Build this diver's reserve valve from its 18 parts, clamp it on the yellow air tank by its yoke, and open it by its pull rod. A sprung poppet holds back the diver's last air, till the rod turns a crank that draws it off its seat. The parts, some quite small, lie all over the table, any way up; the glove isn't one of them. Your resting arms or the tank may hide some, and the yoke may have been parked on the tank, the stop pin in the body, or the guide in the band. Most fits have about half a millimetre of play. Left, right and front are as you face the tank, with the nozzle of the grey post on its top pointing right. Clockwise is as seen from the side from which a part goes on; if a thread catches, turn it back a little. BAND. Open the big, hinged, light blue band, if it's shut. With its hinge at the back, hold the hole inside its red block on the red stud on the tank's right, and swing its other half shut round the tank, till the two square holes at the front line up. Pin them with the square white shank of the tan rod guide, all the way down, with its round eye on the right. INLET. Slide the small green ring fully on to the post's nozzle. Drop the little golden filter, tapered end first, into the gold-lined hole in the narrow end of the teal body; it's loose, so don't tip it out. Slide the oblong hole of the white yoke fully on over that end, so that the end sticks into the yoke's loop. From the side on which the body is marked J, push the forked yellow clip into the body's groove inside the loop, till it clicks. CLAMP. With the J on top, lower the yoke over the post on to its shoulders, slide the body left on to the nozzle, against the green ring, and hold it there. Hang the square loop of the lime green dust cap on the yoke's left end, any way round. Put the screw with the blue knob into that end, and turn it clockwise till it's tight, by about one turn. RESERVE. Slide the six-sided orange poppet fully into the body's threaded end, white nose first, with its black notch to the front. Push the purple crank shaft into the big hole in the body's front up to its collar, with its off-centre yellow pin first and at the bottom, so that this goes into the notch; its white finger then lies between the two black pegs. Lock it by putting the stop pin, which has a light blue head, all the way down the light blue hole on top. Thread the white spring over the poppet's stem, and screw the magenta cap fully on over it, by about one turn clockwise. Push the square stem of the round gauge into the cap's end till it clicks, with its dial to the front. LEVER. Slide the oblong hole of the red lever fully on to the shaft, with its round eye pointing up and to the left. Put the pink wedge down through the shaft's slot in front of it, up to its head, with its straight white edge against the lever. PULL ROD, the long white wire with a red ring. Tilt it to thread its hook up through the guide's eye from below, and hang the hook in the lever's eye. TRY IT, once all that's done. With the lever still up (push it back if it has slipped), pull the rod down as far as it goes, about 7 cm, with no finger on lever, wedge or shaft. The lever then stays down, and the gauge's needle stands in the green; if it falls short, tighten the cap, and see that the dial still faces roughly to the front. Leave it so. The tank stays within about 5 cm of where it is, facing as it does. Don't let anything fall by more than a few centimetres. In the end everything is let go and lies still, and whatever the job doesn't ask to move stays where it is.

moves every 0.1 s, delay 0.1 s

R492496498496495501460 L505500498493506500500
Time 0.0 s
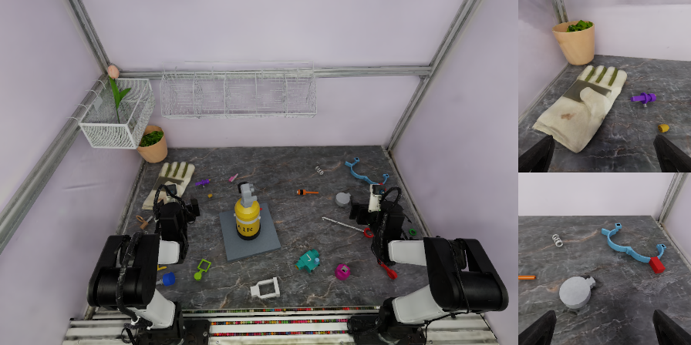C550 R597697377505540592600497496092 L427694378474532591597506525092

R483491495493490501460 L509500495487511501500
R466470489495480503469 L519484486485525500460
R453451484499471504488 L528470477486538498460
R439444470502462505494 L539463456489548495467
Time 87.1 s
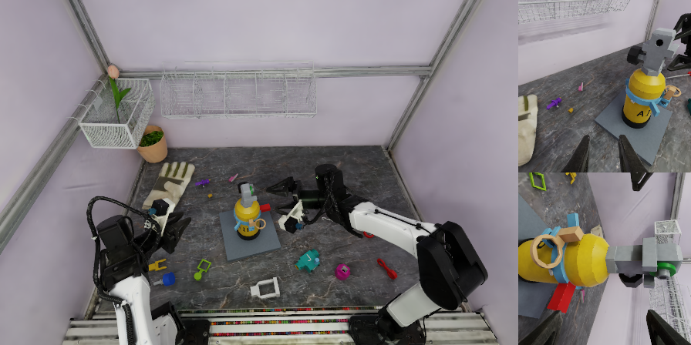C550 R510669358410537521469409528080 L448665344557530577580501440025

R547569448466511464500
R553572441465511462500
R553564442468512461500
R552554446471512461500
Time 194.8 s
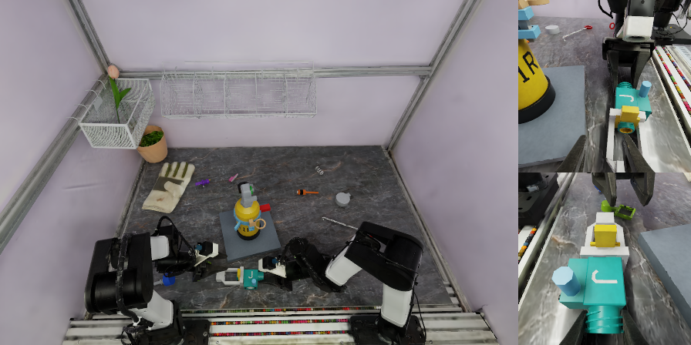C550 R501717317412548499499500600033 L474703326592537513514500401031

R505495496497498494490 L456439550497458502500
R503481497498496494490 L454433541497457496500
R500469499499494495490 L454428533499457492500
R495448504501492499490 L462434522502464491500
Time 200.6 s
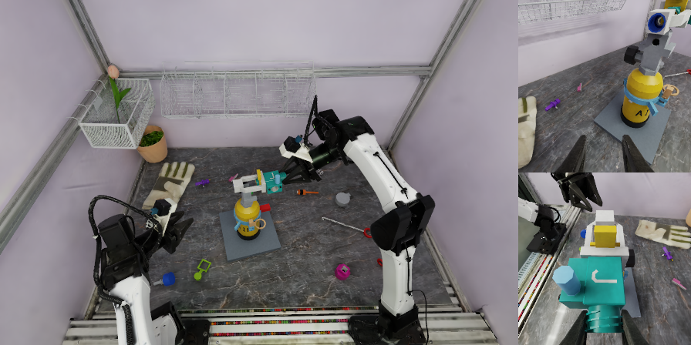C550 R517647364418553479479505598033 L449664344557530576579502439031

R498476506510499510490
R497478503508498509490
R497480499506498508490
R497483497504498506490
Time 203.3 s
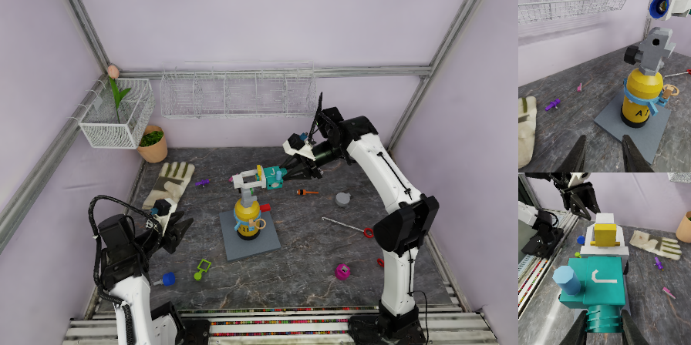C550 R517644365414548481477498597033 L449664344557530576579502439031

R498508499
R498507499501498499490
R498508499
R498507498
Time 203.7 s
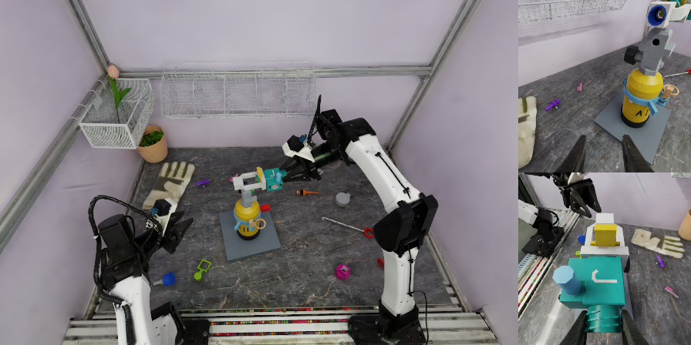C550 R517646365415548480477499597033 L449664344557530576579502439031

R498510498
R498511498500498499490
R497507499
R497504499
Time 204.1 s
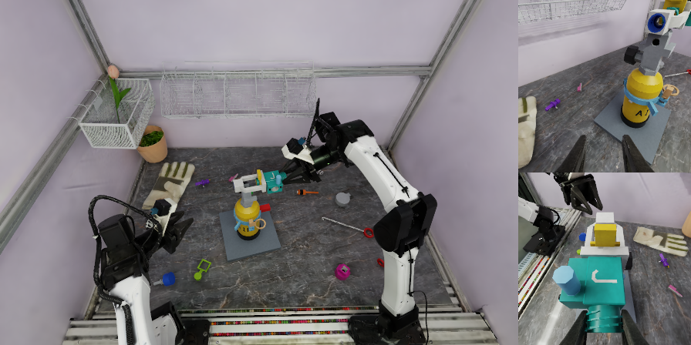C550 R517648365415549479476500597033 L449664344557530576579502439031

R497503499
R497503499
R497503499
R497503499
R498503499
R499503500
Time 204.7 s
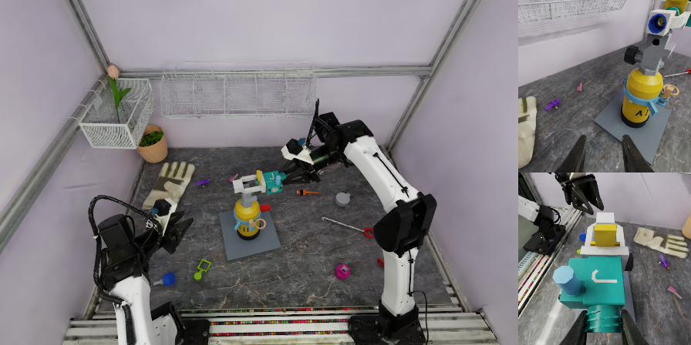C550 R516648364415549479475499597033 L449664344557530576579502439031

R500503501
R500503501
R500503501
R500503501
R500503501
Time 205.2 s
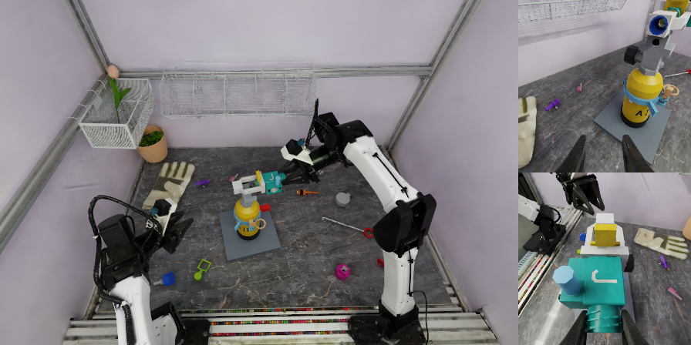C550 R516648364415549479475499597033 L449664344557530576579502439031

R500503501
R500502501
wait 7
R500498500
R501495499498500499490
R500492500499500499490
R500491500
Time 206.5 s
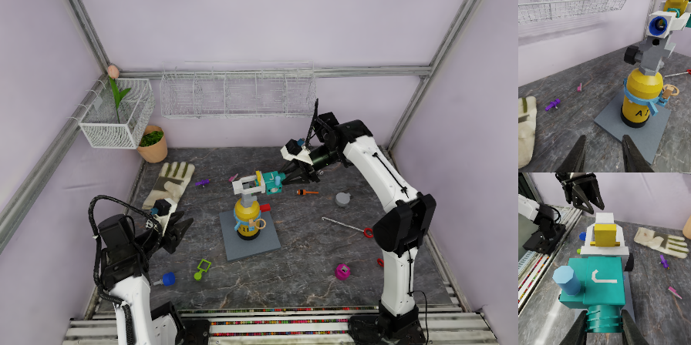C550 R516648365416549479475498597033 L449664344557530576579502439031

R500494499
R500498498
hold
hold
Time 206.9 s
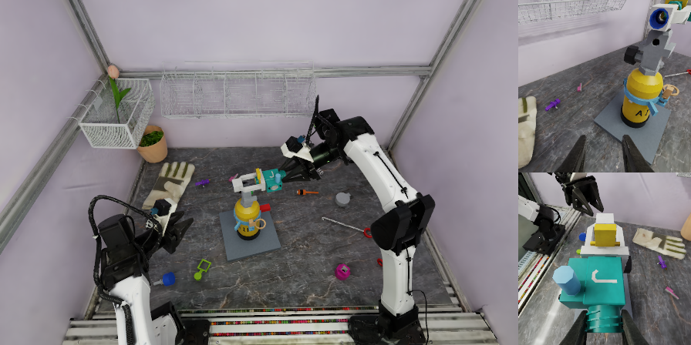C550 R516646365416550479475498597033 L449664344557530576579502439031

hold
hold
hold
hold
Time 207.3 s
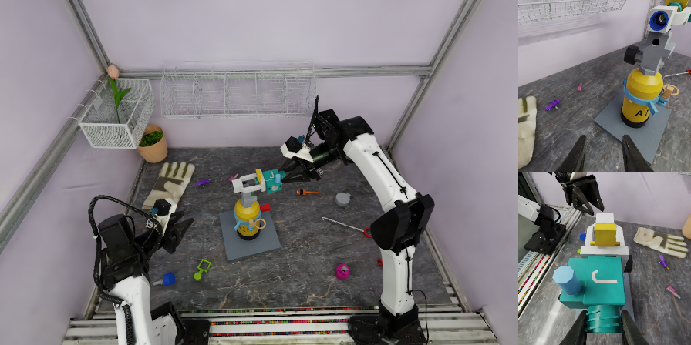C550 R516646365416550479475499597033 L449664344557530576579502439031

hold
hold
hold
hold
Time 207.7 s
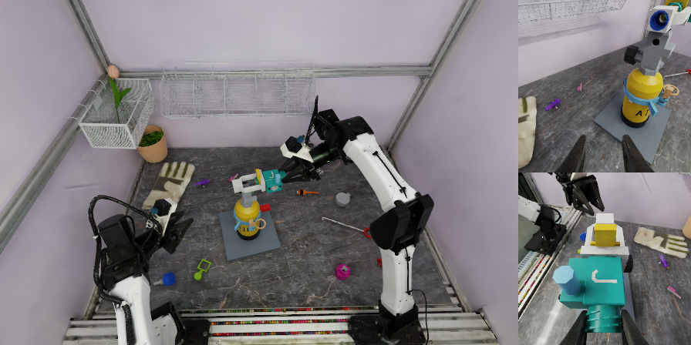C550 R516646364416550479475499597033 L449664344557530576579502439031

R498502501500500502490
R497504501500499503490
R496505501500499503490
R497502500500499503490
R497499499501499503490
R498498499500499503490
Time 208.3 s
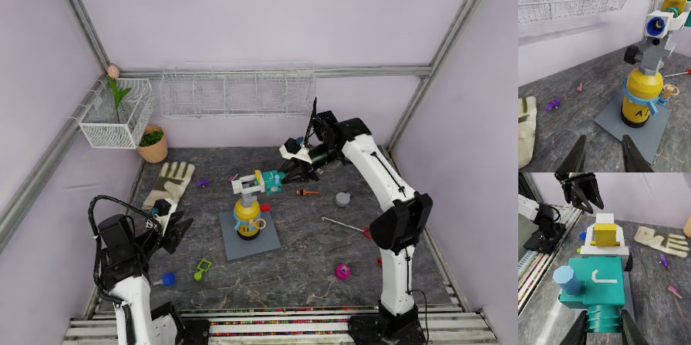C550 R516648365416550478475500597033 L449664344557530576579502439031

R498498499500500503490
R499498498
R499497498
R500492498
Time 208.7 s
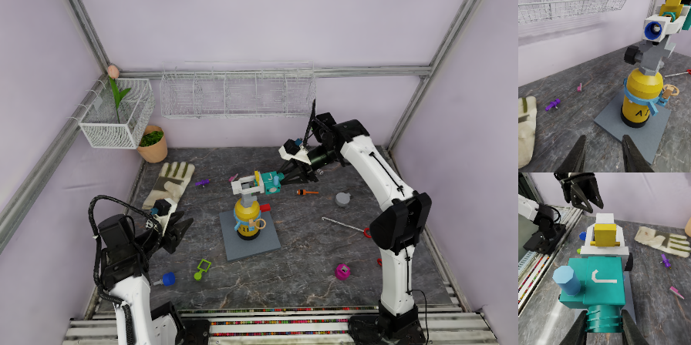C550 R515650365416549477475501597033 L449664344557530576579502439031

R500490498502500502490
R501491498
R501492497
R501494498
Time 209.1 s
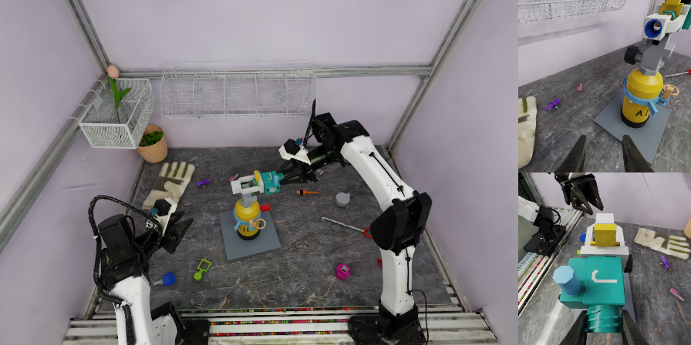C550 R515649365415548478475500597033 L449664344557530576579502439031

R501496499
hold
hold
hold
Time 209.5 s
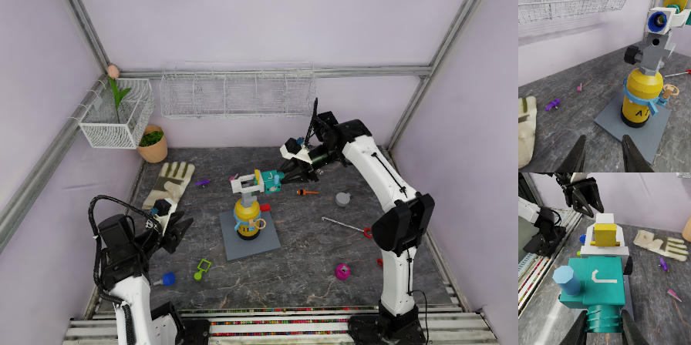C550 R515647365415548478475499597033 L449664344557530576579502439031

hold
R500502500
R500503500
R500503501
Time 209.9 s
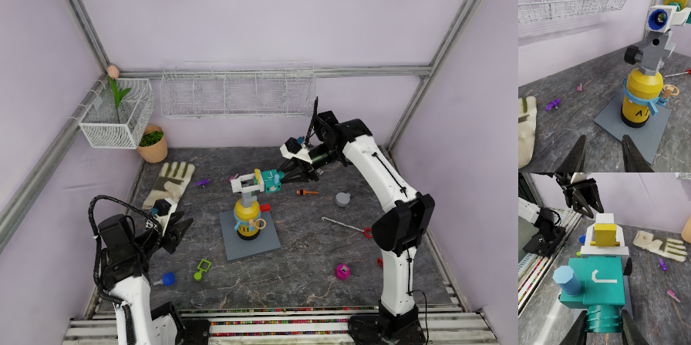C550 R515647365415548478475498597033 L449664344557530576579502439031

R501505502
R502506503500500500490
R501506503
R501506503
R501506503
R501506503
R501506503
R501506503
R501504503
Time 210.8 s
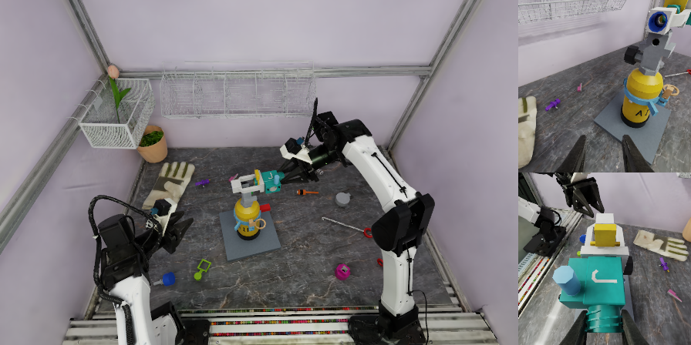C550 R515647365415548478474499597033 L449664344557530576579502439031

R500502502
R500502501
R500502501
hold
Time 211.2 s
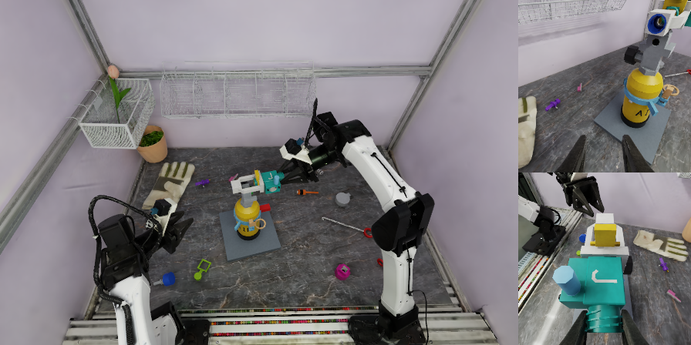C550 R515648365415548478474498597033 L449664344557530576579502439031

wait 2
R500502500
R500505500
R500507501
R501507501
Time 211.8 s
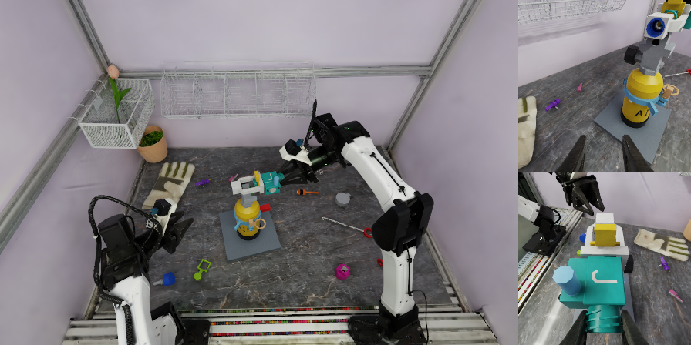C550 R515649365415548477474499597033 L449664344557530576579502439031

R501505500
R501505500
R501502500
R501499500503500501490
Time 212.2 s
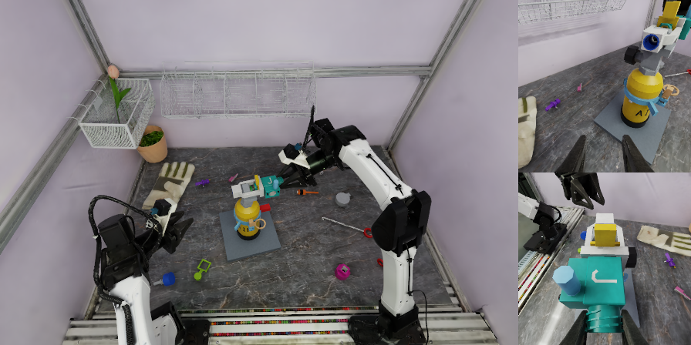C550 R515654365415548476474502597033 L449664344557530576579502439031

R501499500504500501490
R501499499504500501490
R501499499504501501490
R502500499504501500490
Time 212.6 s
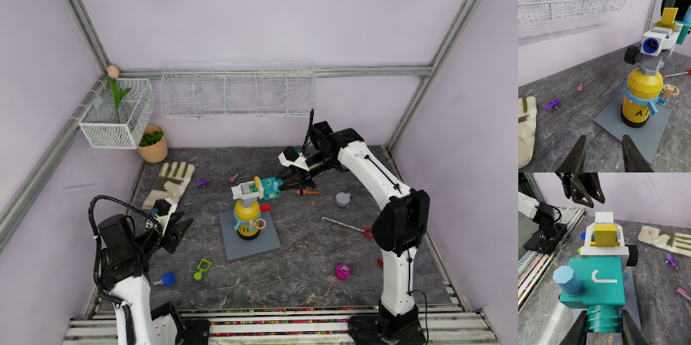C550 R514656365415546476473502596033 L449664344557530576579502439031

R502501499504501499490
R502500499502501498490
R503500499502501497490
R503500499502501497490
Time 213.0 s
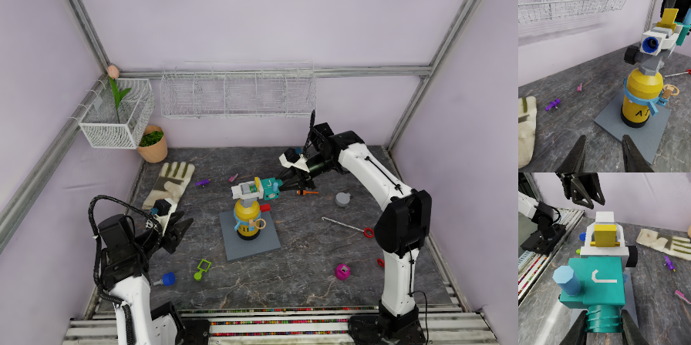C550 R514657365414544476473499596033 L449664344557530576579502439031

R503500499502501497490
R503500499502501497490
R503500499502501497490
R503500499502501497490
R503500499501501497490
R502500500501501497490
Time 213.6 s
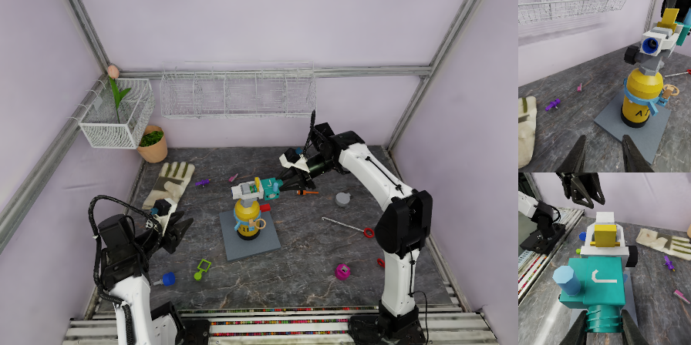C550 R515656365414545477473499596033 L449664344557530576579502439031

hold
hold
hold
hold
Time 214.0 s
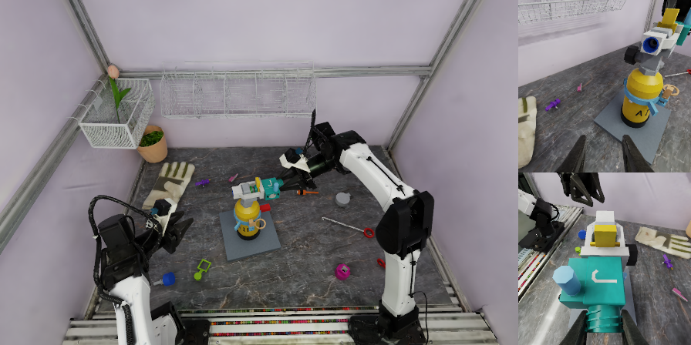C550 R515656365414546478474498596033 L449664344557530576579502439031

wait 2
R498500500
R495499499501500498490
R494498499502500497490
R494498498502500496490
R492499497501499497490
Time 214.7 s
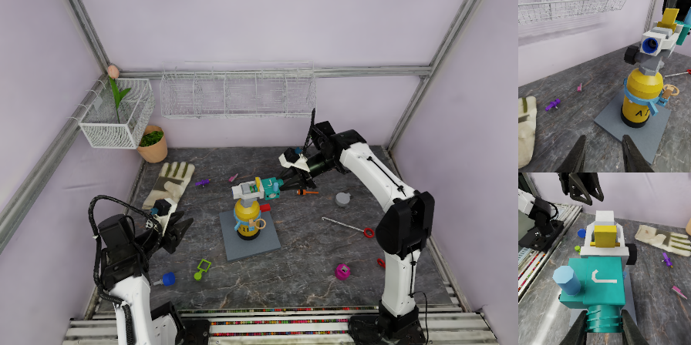C550 R515656365415548479474498597033 L449664344557530576579502439031

R490500497
R491501497
R493501498
R494502499
